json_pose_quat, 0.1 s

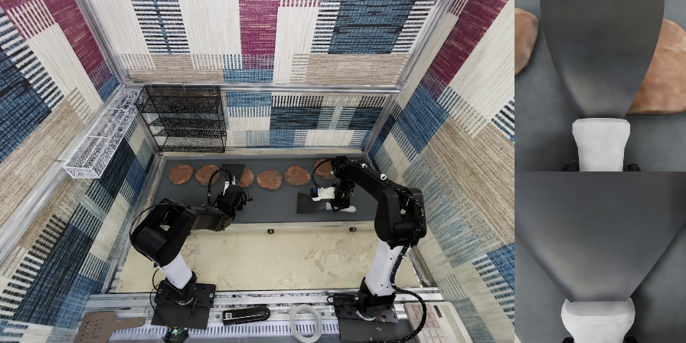R 361 -250 59, -2 -3 -100, 99 -11 -2, 31. L 382 194 64, 82 8 -57, 8 -100 -2, 31. Camera -133 55 865, 63 4 -77, 7 -100 1
{"right": {"position": [0.361, -0.250, 0.059], "rotation": [0.005, 0.746, 0.665, -0.018], "gripper": 0.031}, "left": {"position": [0.382, 0.194, 0.064], "rotation": [0.027, -0.886, -0.033, -0.461], "gripper": 0.031}}

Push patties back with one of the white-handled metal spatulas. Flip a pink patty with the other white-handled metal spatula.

{"right": {"position": [0.364, -0.250, 0.061], "rotation": [0.006, 0.748, 0.664, -0.011], "gripper": 0.000}, "left": {"gripper": 0.000}}
